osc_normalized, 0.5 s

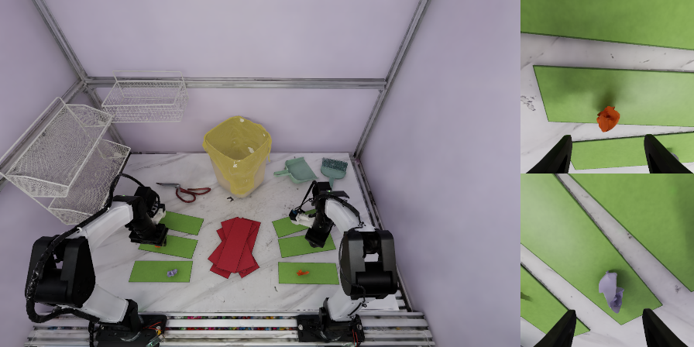R 277 -296 56, -1 0 -100, 87 -50 -1, 61. L 259 290 52, -2 1 -100, -14 -99 0, 62. Camera -109 -81 905, 63 -1 -78, 0 -100 1

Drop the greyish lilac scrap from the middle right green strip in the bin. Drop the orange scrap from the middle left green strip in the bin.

[0.000, 0.000, -0.105, -0.001, 0.004, 0.005, -0.33, 0.000, 0.001, -0.111, 0.000, 0.000, 0.000, -0.34]
